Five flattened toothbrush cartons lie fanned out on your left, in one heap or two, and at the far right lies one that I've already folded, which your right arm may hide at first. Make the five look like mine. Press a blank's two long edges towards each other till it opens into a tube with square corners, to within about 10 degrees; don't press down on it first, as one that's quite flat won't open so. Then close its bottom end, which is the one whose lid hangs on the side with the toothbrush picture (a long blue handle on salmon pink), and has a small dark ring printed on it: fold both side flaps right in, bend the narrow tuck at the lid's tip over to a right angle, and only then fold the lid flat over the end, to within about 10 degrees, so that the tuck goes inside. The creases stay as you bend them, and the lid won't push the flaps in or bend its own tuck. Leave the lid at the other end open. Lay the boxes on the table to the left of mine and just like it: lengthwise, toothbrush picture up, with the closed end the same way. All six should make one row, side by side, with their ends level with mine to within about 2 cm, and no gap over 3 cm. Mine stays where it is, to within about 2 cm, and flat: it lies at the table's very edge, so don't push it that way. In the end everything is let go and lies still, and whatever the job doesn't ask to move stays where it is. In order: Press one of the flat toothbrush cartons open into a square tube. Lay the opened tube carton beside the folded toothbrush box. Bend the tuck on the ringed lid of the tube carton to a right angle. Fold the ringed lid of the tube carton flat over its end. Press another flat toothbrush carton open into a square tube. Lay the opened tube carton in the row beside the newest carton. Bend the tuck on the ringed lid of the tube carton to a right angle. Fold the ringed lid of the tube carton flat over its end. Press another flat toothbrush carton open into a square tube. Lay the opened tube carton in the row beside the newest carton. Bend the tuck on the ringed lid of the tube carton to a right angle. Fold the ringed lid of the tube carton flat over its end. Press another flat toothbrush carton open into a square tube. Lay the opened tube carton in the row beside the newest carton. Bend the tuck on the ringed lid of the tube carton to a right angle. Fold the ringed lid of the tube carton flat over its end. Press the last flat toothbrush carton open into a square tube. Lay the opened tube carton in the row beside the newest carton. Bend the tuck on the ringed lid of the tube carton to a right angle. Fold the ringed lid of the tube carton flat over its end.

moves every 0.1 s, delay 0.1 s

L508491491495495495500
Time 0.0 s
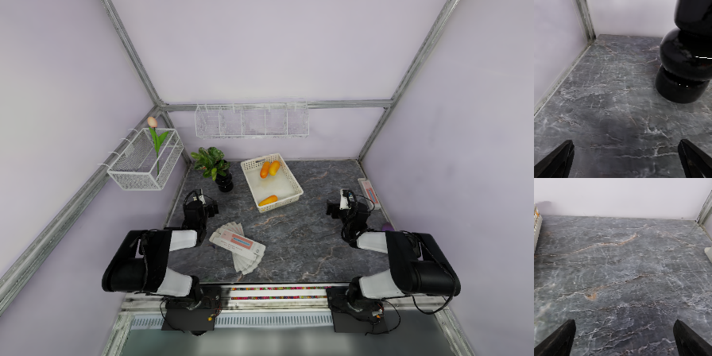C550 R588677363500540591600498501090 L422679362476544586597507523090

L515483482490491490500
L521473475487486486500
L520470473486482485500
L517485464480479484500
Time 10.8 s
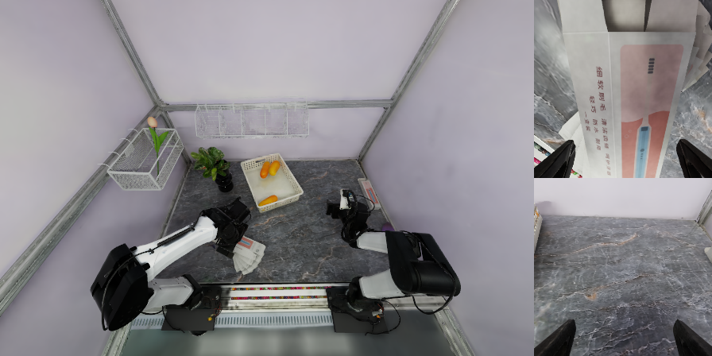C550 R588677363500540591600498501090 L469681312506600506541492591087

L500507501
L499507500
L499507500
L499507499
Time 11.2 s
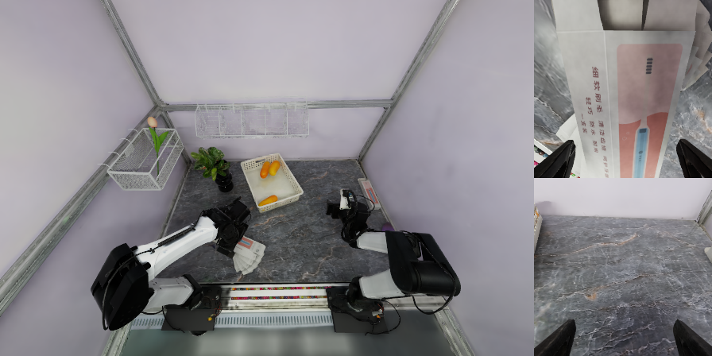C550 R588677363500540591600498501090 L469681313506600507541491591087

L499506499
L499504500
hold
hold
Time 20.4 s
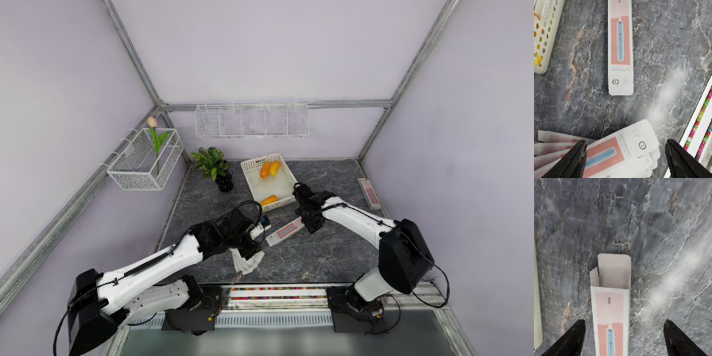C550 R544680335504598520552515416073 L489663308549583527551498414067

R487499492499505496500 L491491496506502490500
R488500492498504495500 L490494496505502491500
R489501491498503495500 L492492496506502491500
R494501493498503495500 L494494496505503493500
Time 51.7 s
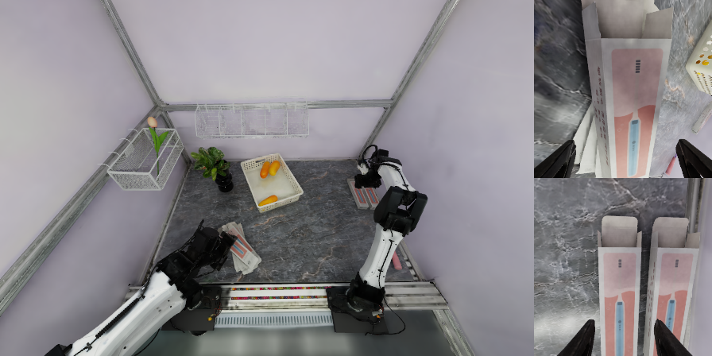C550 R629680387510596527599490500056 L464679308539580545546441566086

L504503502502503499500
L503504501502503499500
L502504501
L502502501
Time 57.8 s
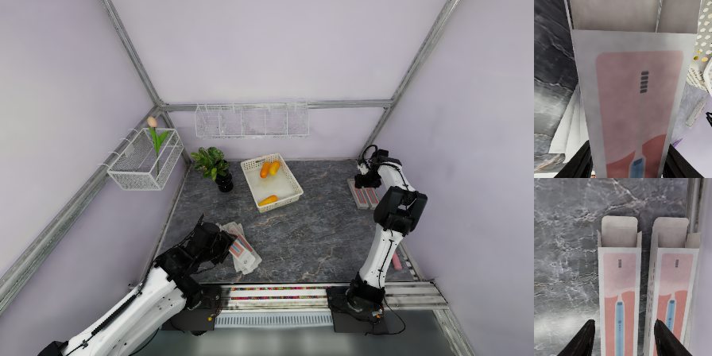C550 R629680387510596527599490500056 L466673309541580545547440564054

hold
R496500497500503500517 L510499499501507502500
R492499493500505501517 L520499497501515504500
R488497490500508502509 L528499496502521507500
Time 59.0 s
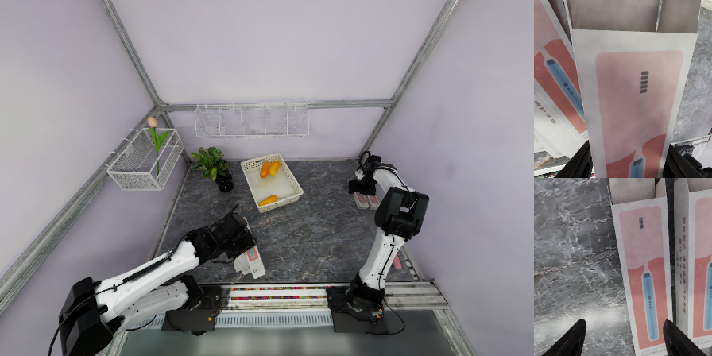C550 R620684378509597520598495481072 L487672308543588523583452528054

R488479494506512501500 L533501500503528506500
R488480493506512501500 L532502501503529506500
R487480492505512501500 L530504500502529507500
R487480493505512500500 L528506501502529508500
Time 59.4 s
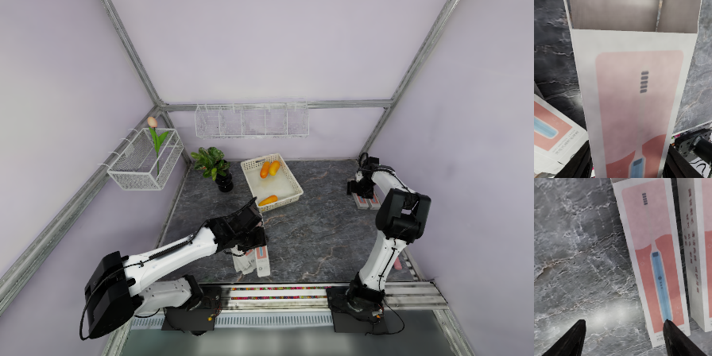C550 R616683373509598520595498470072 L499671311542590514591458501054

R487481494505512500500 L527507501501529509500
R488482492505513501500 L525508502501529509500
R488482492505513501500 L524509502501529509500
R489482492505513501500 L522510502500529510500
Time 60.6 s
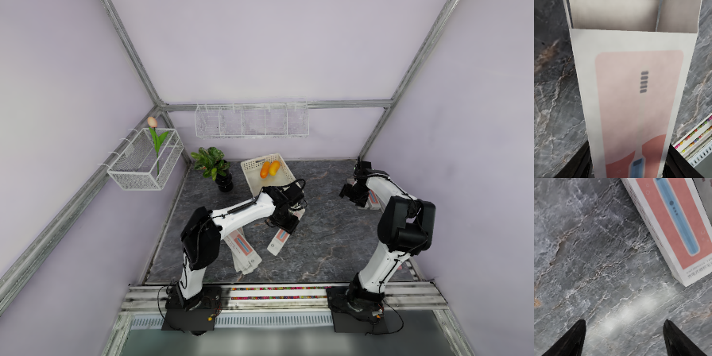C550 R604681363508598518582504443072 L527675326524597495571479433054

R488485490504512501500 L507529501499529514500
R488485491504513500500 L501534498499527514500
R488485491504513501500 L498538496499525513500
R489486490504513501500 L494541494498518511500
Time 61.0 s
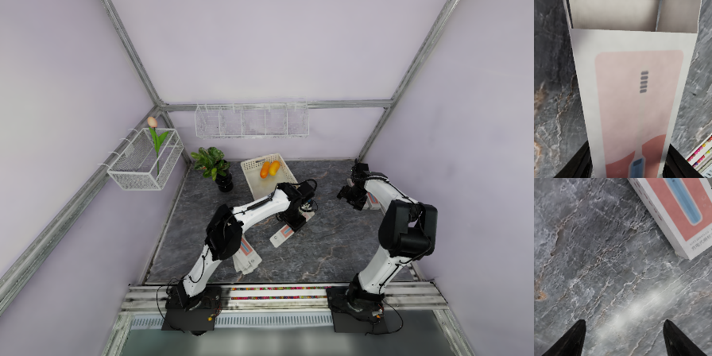C550 R601680360508598518577505436072 L532681329515599493556485419054

R489486489504513501500 L494541494497512508500
R489486489503513501500 L495537495497507507500
R488486489503512501500 L495534495496504507500
R488487489503512501500 L495529494496503506500
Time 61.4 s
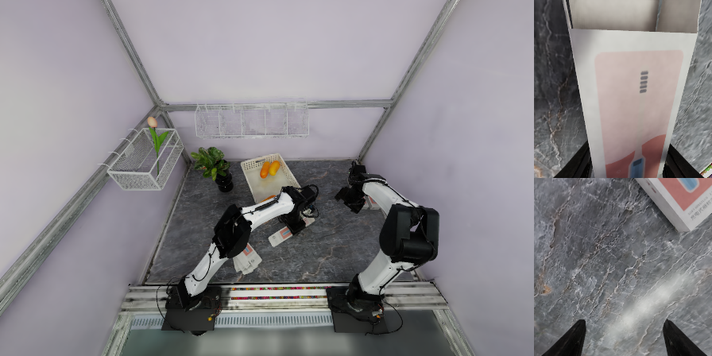C550 R597679357508598518569507428072 L531688329509599491550487415054

R489488487503512501500 L495523494497503505500
R489488487503513501500 L497515495498502503522
R489487488503513501500 L497512495498502503522
R489487488503513501500 L495498496500502501512
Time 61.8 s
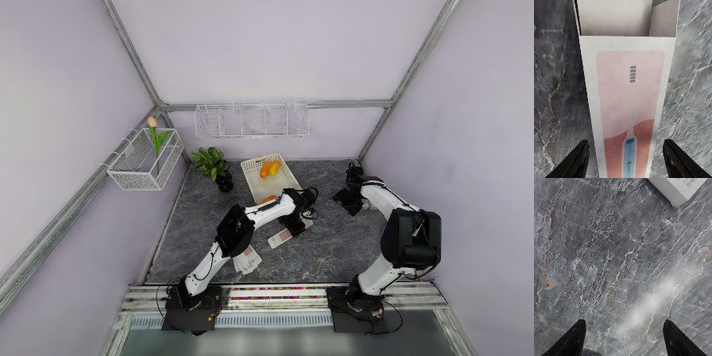C550 R593679353507598518562509422072 L531691329509599490550487414074

R489488487502512501500 L494483498501501498500
R493489489502510500500 L494481498
R494490490501509500500 L493466496504500494500
R495490490501509500500 L492455494507500490500
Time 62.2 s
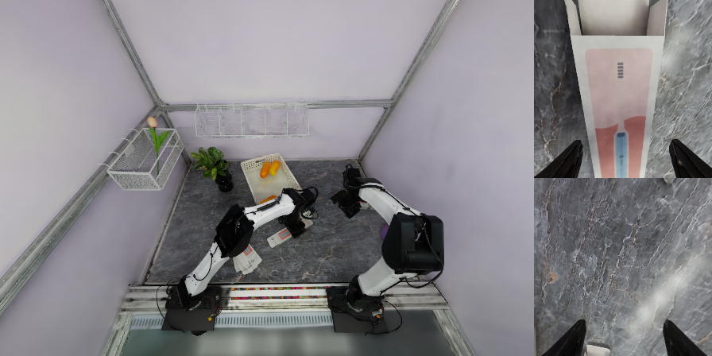C550 R590678351507598518554511417072 L530687328510599491550487414074

R494490489501509500500 L490450492509500488500
R481492486501507499500 L484456491510499486500
R469493485501505499500 L477468490511499486500
R460495485501503499500 L469479487510499487500
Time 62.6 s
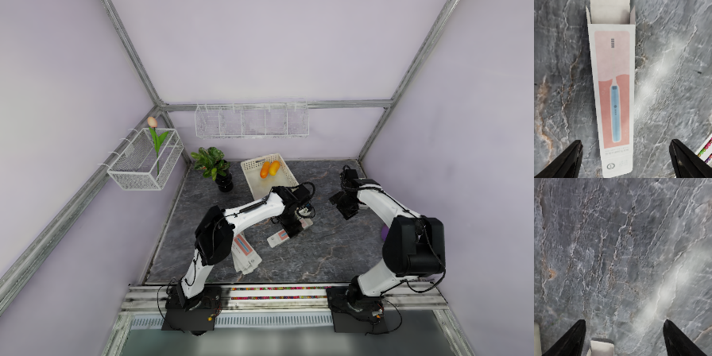C550 R584678348507598517551511415072 L524675323520598499548489413074

R473494489502504499500 L481486494508499490500
R475494489502505498500 L483485496509499488491
R472494489502505498500 L480487497510499487491
R465495488503505498500 L467488491510499487494
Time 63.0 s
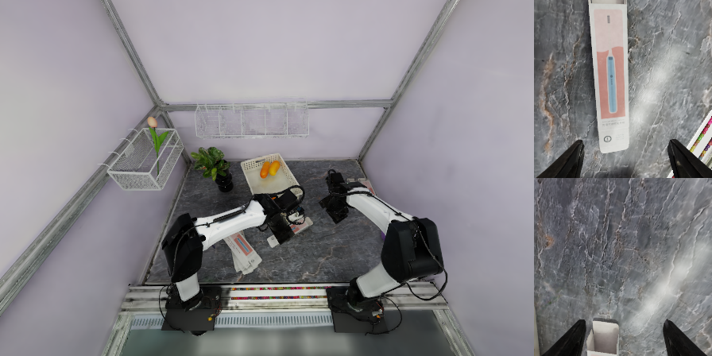C550 R570679344507598516552511415072 L513672317529595506548491413067

R474494490502504498500 L478485496509499488500
R476495489502506498500 L481483497510499487500
R473495490503506498500 L479486496510499487500
R466496488502505498500 L468490490510499488500
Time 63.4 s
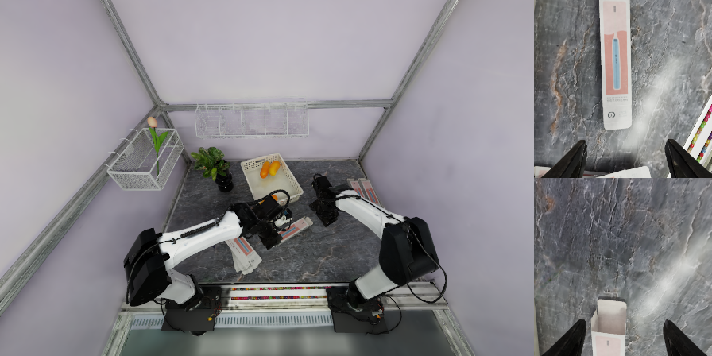C550 R559680341507598517552511415072 L504668313539591515549494413067

R474497490502504498500 L477489494508500490500
R476498491501505498500 L479486495509500488500
R474500491501506498500 L477488494509500488500
R468501491500505497500 L470492489509500488500
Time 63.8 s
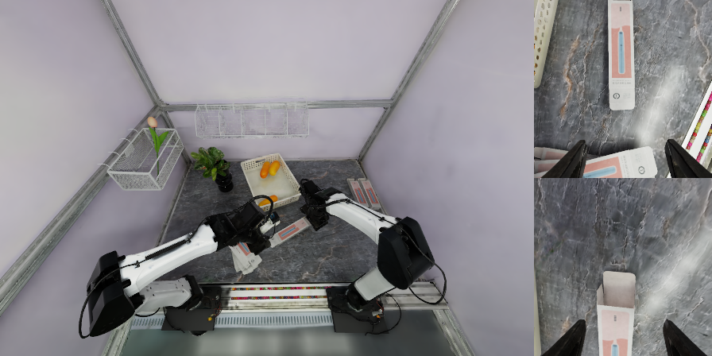C550 R551681338507598517551511415072 L496665311546586523550497413067

R473497494501504498500 L478490490507501490500
R478495497502505498500 L484490492506502490500
R483494497502505498500 L487495493505502492500
R484494497502505498500 L485498492504502493500
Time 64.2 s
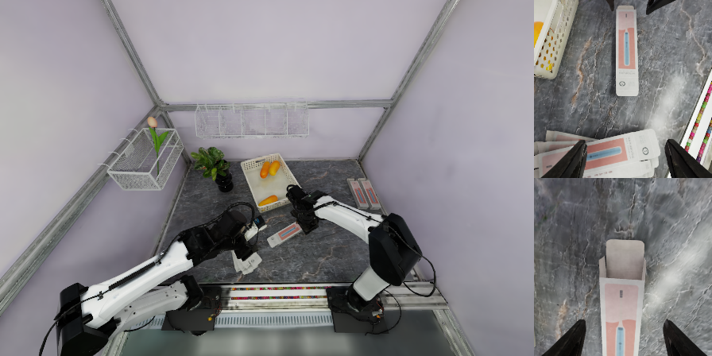C550 R541682335507598517551511415072 L488661308553579530550499414067

R485495497501504498500 L488497492504502493500
R490494498501504498500 L491497493503502494500
R492494499501503497500 L492501493501502496500
R494494499501503497500 L493502494500502497500
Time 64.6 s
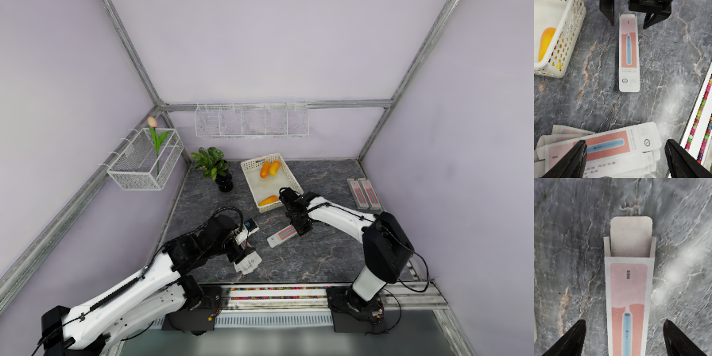C550 R536683334507598517550511414072 L484659306557574534551501414067

R494494498501502497500 L493503494500502497500
R495494498501502497500 L493504493500502497500
R495494498502502498500 L493503493501502497500
R497494499502502498500 L495504494500502498500
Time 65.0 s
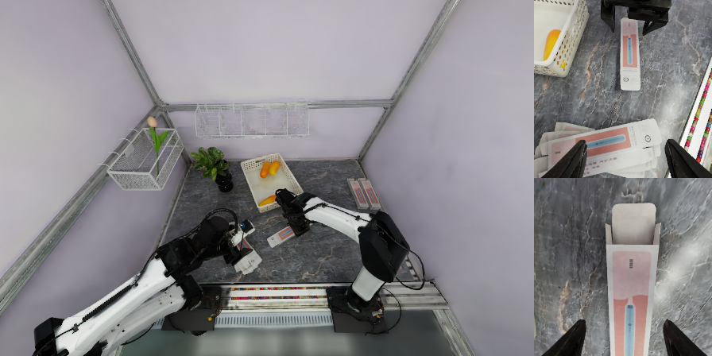C550 R533683333507598517550511414072 L482658305559572536551501414067

R500494501502502498500 L498504495
R501494502501502497500 L500506496
R502494502501502497500 L500506497
R502494502501501497500 L501506497
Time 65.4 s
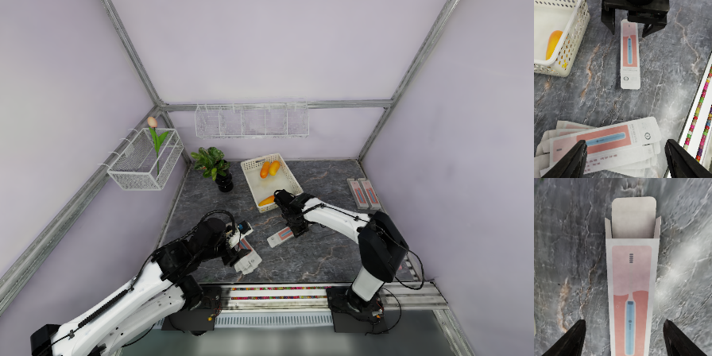C550 R532683332507598517549511414072 L481658305560572536551501414067

R502493501502501498500 L501506497
R502494500 L501504498
R501495500
R501496500 L501498501
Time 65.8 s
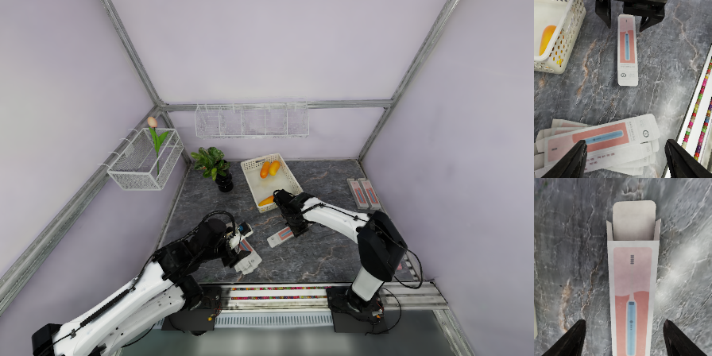C550 R533683332509598518549511413072 L481660304560573534550500413067

R500496501 L501498501
R500497500 L501498501
R499497500 L501499501
R499497500
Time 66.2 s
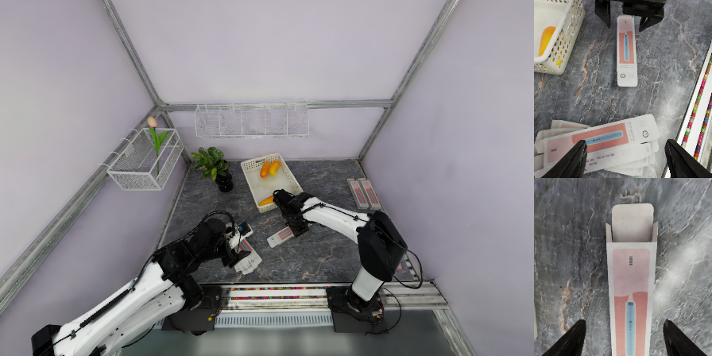C550 R533682333510598518548511413072 L481659304560572534549500413067

R499497500
R499498500
hold
hold
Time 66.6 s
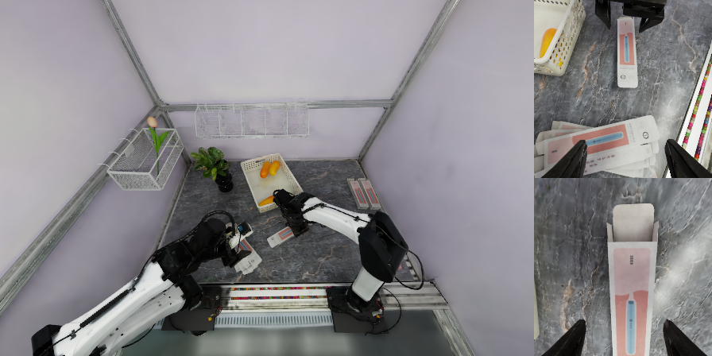C550 R533682333509598518548512413072 L481659304561572534549500413067

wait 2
R502515499496500496500
R505530498492499493500
R505533498491499492500
R505536498490499492500
R504530500492499494500
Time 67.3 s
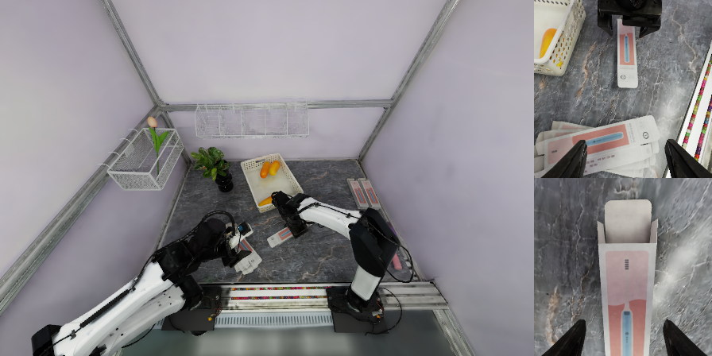C550 R534689332515598512549503413072 L481659304561572534549500413067

R502521501495499496500
R502515501496499497500
R502511501497499498500
R502509501497499498500
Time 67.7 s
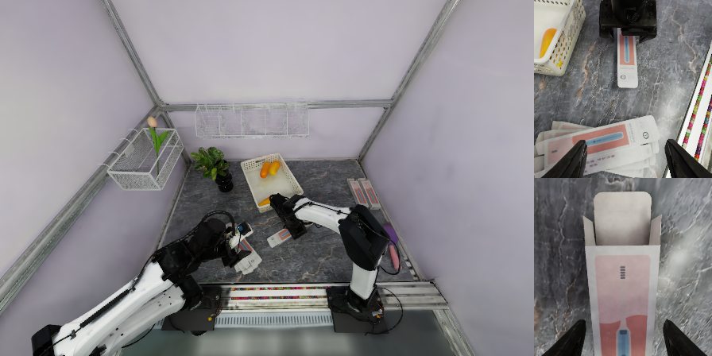C550 R533691332517598510549500413072 L481659304561572534549500413067

R502510500497499498500
R502510500497499498500
R502509499497499498467
R501505500499499499467
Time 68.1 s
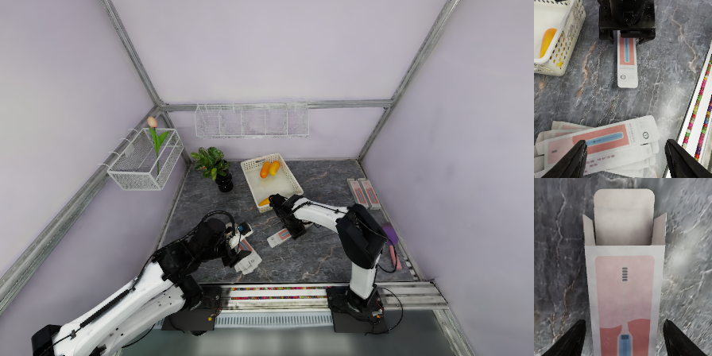C550 R534694332519598508550498413057 L481659304561572534549500413067

R500501501500500500483
R501500501500500500492
R500500501500500500492
R500500501500500500492
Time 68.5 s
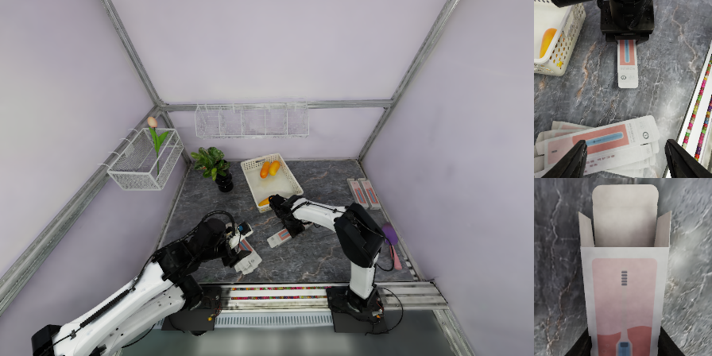C550 R534694332519598508550497414048 L481659304561572534549500413067

R500489501503500503490
R500478500505501505490
R499471500501501511490 L510492505502500496500
R498467498496501516490 L519485510504500493500
R499469496491500520490 L527477515506500489500
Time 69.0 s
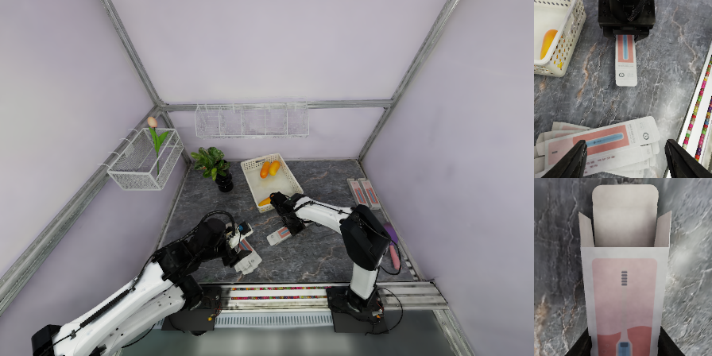C550 R533688333512599510549503413048 L482658305562570536549500413067

R496471493487499521490 L532472518507499487500
R493470491486497523490 L534467520509499485500
R490468489486496524490 L536461521510498484500
R490467488486496524490 L536457522510498483500
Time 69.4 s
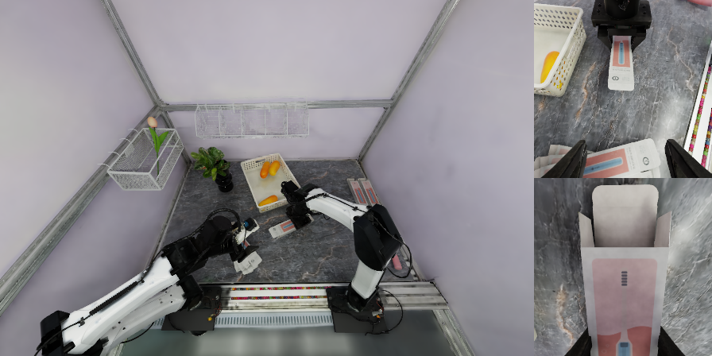C550 R534681335490599495547500412048 L492655310569562538548500412067

R490465487486496524490 L537454523511498482500
R489464487486497525490 L536453523511498482500
R490465487485497525490 L536455522511498482500
R490467486485497525490 L536454522510498482500
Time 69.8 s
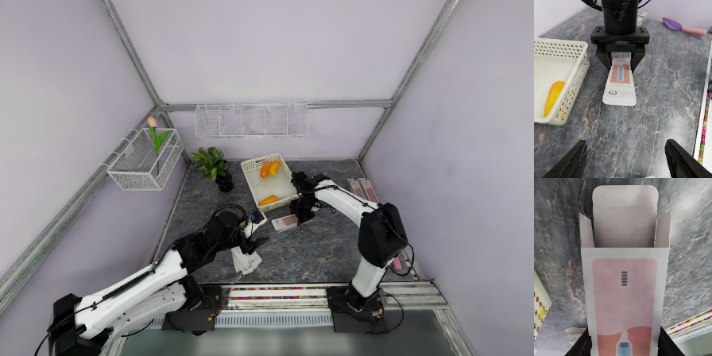C550 R533673335472595485547500412048 L500648315575552542548501412067

R489468486484497525490 L536453522510498482500
R490479486487497518490 L526460517508498485500
R491488486490497512490 L516467511507498488500
R492493487493497507490 L508475506505498492500
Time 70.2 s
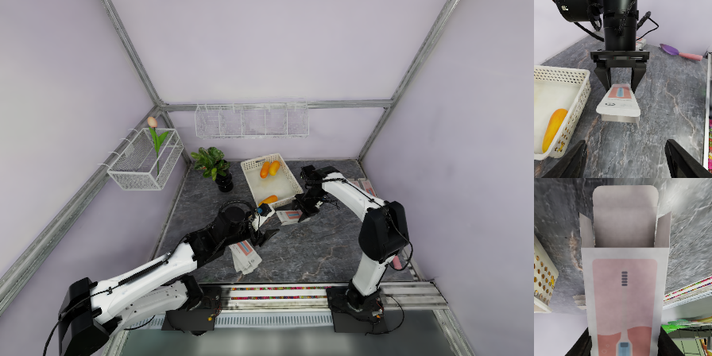C550 R532667334457587476548500412048 L508642319579541545549502413067

R494494490495498505490 L506480504503498494500
R494496492496499504490 L505483503502499495500
R495496493497500503490 L504484503502499496500
R496497495497500502490 L504486503502499496500
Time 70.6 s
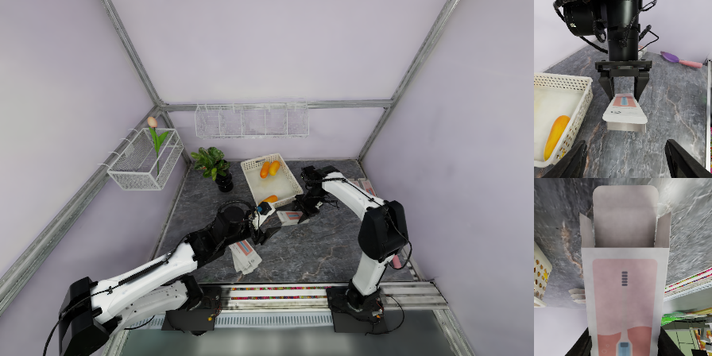C550 R531666333454585472549498413048 L509639320580537547550502413067

R498498496 L503491502
R499499497 L502497501
hold
hold
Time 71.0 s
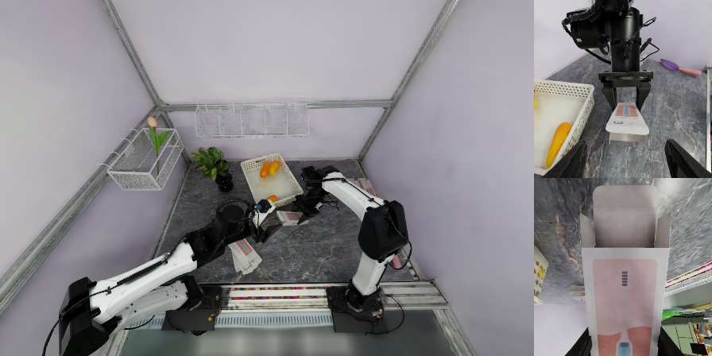C550 R531665332453584471549497413048 L509637320581535548550502414067

hold
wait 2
L503511502498501503500
L507522504495501506500
L510526505494501507500
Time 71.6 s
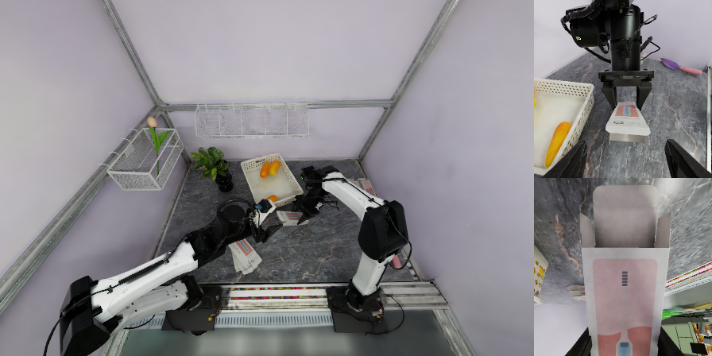C550 R531665332454584471549497413047 L511641322579539547550501414067

L510525505495501507500
L508516503497501505500
L507509502498501503500
L503503501
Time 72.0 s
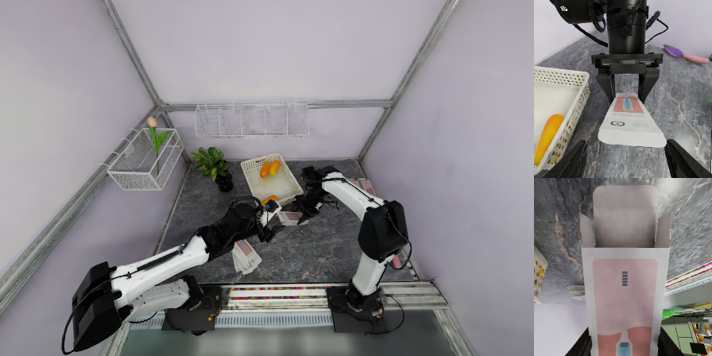C550 R531665332454584471550497413047 L514646323578544545550500413067

L501502500
L500502499500500501460
L499502499500500501460
L499502500500500501463
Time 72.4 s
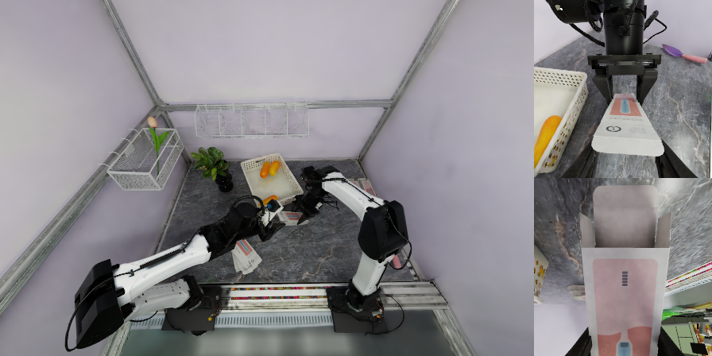C550 R531665332453584471549498413047 L514646323578544544550500413028

L499502500499500501482
L499502500499500501490
L499502500
L498503500
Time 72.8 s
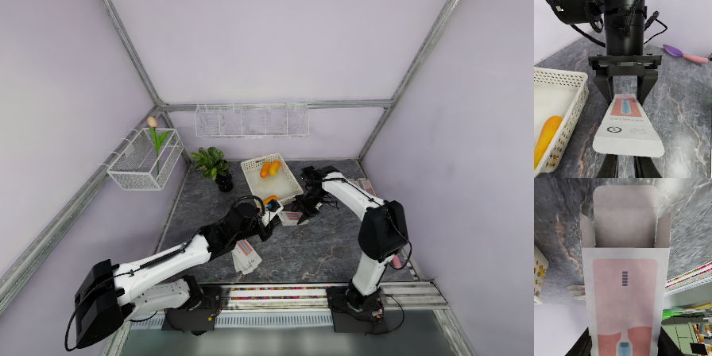C550 R531665332454584471549498413047 L514645323578544544550500413011

L498503500
L502505501
L506507502499501502500
L506506503
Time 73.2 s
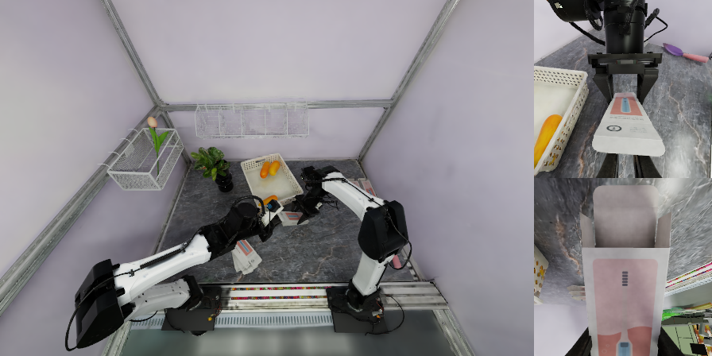C550 R531665332454584471550497413047 L515647323577546544550500413011

L505503503499500501500
L503500502
hold
L490491494502500497500
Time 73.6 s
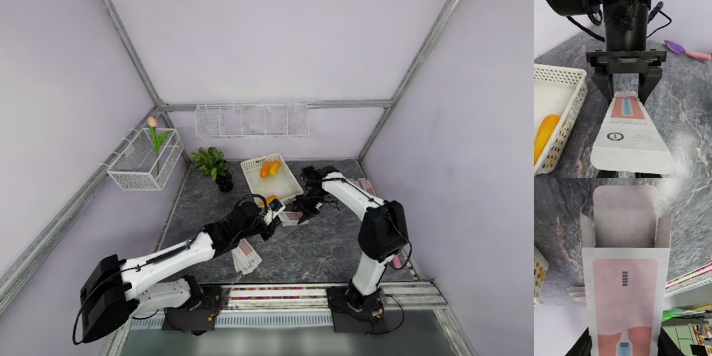C550 R531665332454584471550497413047 L516648324577547544550500413011

L478481489505499494500
L469472483508499491500
L465469480509498489500
L480477490502499499500
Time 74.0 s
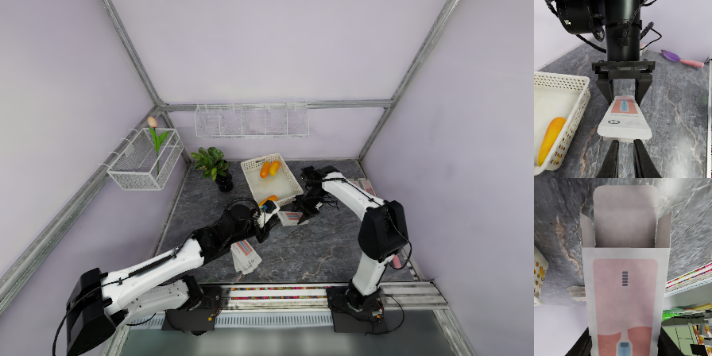C550 R531665332454584471550497413047 L508636319581534548550502413011

L497487500494500511500
L507498506490500516500
L507505505490500515500
L500518499491501514500
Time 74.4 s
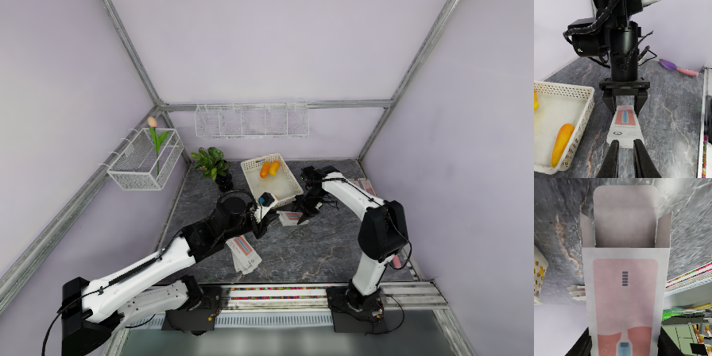C550 R531665332454584471549497413047 L511631321577545545550500413011

L500515499493501512500
L502510500494501511500
L504507501495501510500
L502506499497501507500
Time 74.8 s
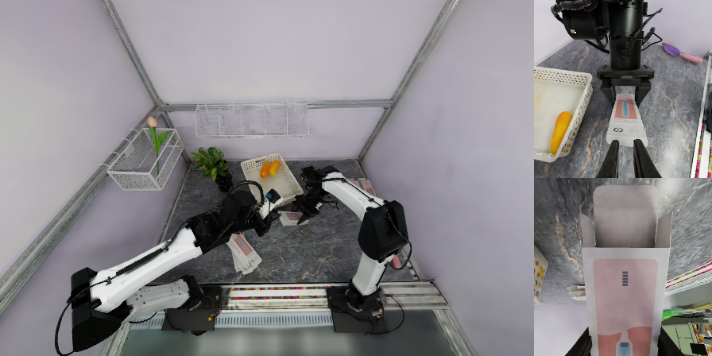C550 R531665332454584471549497413047 L512633322573554542550499414011

L499506497498501505500
L498506496499501503500
L499504497
L500502498
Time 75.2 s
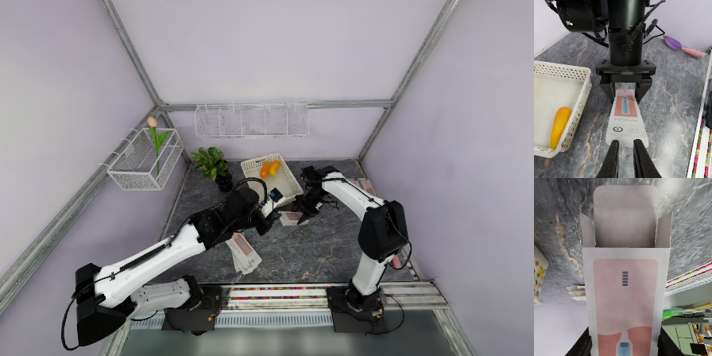C550 R531665332454584471549497413047 L512634322571557540550499413011

L500501498
L500501498
hold
hold
hold
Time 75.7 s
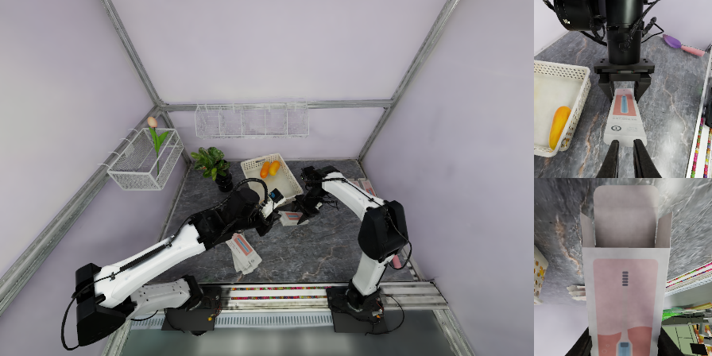C550 R531665332454584471549497413047 L512634322571557540550499413011

hold
L501504501500500501500
L502508501499500502500
L503511502498500503500
L503513503498500503500
L503512503498500503500
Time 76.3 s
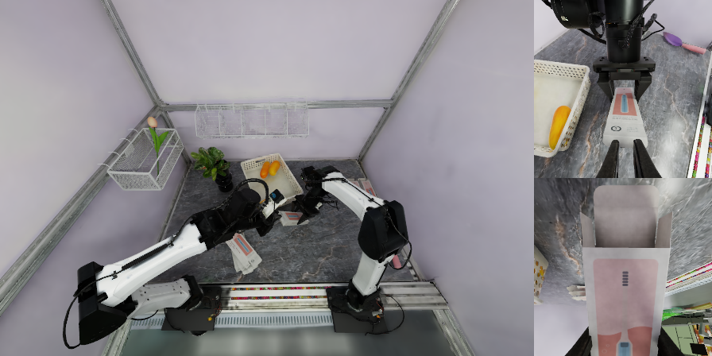C550 R531665332454584471549497413047 L512637322570559539549499413011

L503511502498500503500
L503510502498500502500
L502509502
L502508502
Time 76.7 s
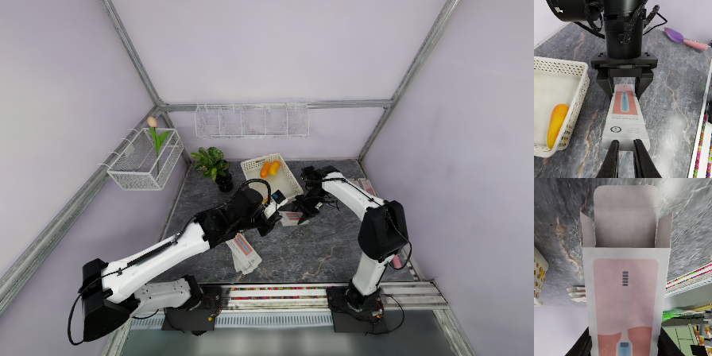C550 R532666332455585471550497413047 L513638322570560539549499413011

R498499500 L502508502
R498499500 L501508502
R498498500 L501507502
R498498500 L501507502
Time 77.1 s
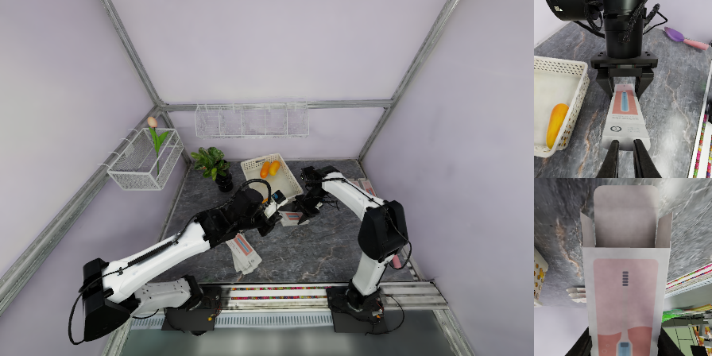C550 R532666332455585471550497413047 L513638322569561539549499413011

R498498500 L501506502
L500503502
hold
hold
